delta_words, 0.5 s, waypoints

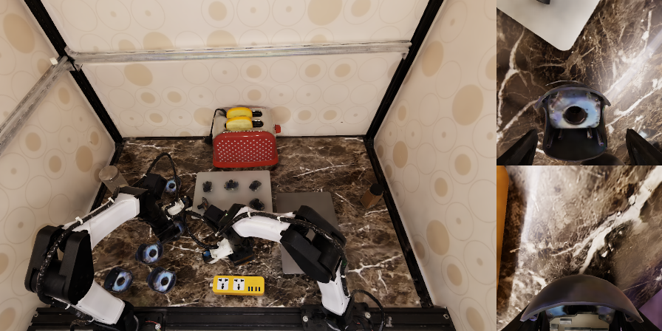R -57 881 310, 0 100 0, -36 0 93, 72. L -299 850 386, 15 99 7, 57 -2 -82, 87. Camera 903, -3 79 61, 100 3 0

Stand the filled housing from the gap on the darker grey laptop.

R right 14 up 45 away 10 cw 2 close 11 L right 2 down 33 away 10 ccw 2 tipleft 1 close 1
